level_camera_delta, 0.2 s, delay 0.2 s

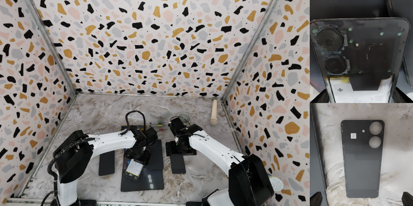R 146 747 338, 0 99 14, 100 -1 6, 100. L -68 794 313, -3 100 -2, 94 2 -34, 80. Camera 831, 2 74 68, 100 -3 0

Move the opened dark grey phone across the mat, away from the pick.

R500500500500500500500 L511483471503547495480
